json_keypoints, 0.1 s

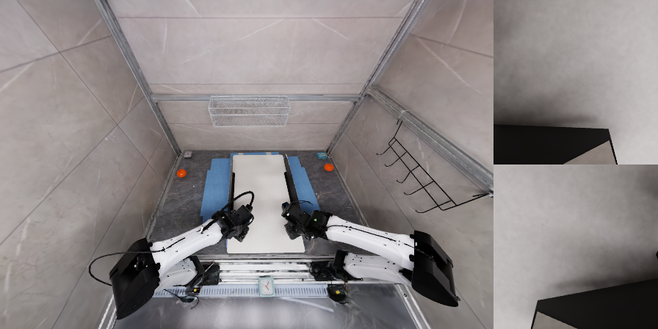R 170 -135 57, 26 7 -96, 37 -93 3, 0. L 169 117 61, 24 -15 -96, -58 -81 -2, 0. Camera -42 90 799, 64 -2 -77, -3 -100 0
{"right": {"points": [138.1, -144.4, 172.8, 165.9, -126.2, 57.1, 173.4, -144.7, 57.7]}, "left": {"points": [140.9, 134.7, 175.9, 163.7, 108.5, 60.6, 175.3, 124.7, 61.0]}}

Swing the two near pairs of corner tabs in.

{"right": {"points": [170.9, -126.7, 180.7, 205.7, -106.8, 67.1, 211.0, -126.1, 67.1]}, "left": {"points": [172.8, 115.7, 183.8, 200.9, 85.0, 70.8, 212.0, 101.7, 70.8]}}
